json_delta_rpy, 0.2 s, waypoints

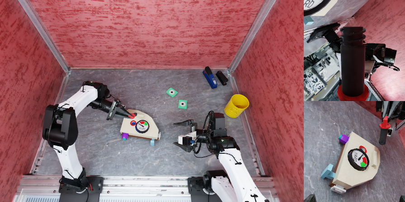R 194 -141 187, 23 91 -35, 83 1 55, 80. L 281 78 193, -31 -92 -25, 70 -40 60, 9. Camera -83 -38 924, 52 1 -85, 1 -100 -1

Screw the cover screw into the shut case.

{"right": {"position": {"x": -0.1, "y": 0.0, "z": -0.1}, "rotation": {"roll": -0.1, "pitch": 0.0, "yaw": 0.0}}, "left": {"position": {"x": 9.6, "y": 2.2, "z": -6.3}, "rotation": {"roll": 3.9, "pitch": 14.5, "yaw": 5.0}, "grip": 0.00}}
